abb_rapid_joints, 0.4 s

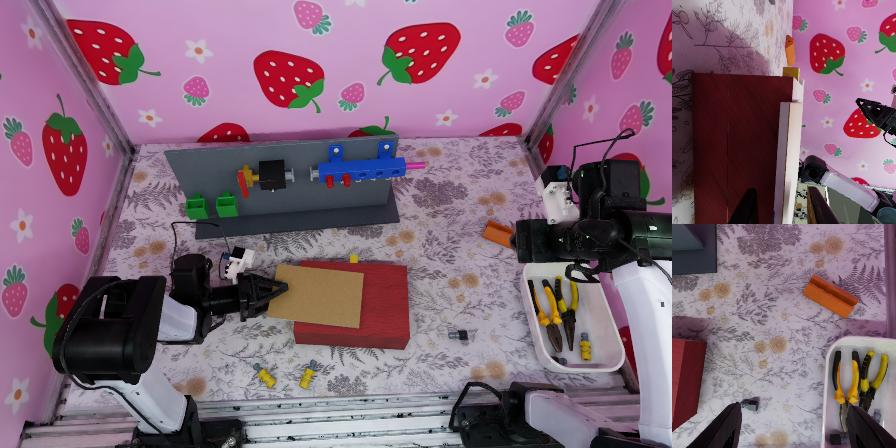R joints -6 65 78 -74 -3 -6, 256 -326 265, 50 0 -86, 0 -100 0, 70. L joints -3 100 20 45 73 -56, 264 129 80, 19 -97 -18, 3 -18 98, 30. Camera -90 42 874, 55 -4 -84, -5 -100 1
T_ROB_R: MoveAbsJ [-6.0,65.1,78.1,-74.4,-2.6,-6.2], vmax, fine, tool0;
T_ROB_R: g_MoveTo 69.7;
T_ROB_L: MoveAbsJ [-2.8,100.1,20.5,45.4,72.8,-55.9], vmax, fine, tool0;
T_ROB_L: g_MoveTo 29.6;

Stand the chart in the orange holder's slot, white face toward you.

T_ROB_R: MoveAbsJ [-6.0,65.1,78.1,-74.3,-2.6,-6.2], vmax, fine, tool0;
T_ROB_R: g_MoveTo 70.2;
T_ROB_L: g_MoveTo 13.0;
